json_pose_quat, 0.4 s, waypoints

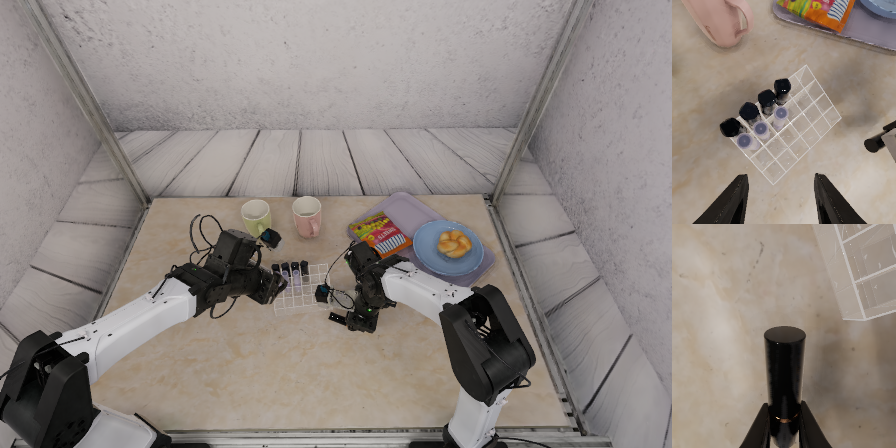R 279 -97 54, 2 30 -96, 97 -25 -6, 19. L 338 86 153, 50 -42 -75, -55 -83 9, 46. Camera -129 -57 884, 66 0 -75, 0 -100 0
{"right": {"position": [0.279, -0.097, 0.054], "rotation": [0.113, -0.783, -0.604, -0.098], "gripper": 0.019}, "left": {"position": [0.338, 0.086, 0.153], "rotation": [0.144, 0.900, -0.257, 0.322], "gripper": 0.046}}

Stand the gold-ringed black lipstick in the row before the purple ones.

{"right": {"position": [0.296, 0.001, 0.097], "rotation": [0.374, -0.619, -0.633, -0.277], "gripper": 0.006}, "left": {"position": [0.299, 0.069, 0.188], "rotation": [0.251, 0.872, -0.199, 0.369]}}
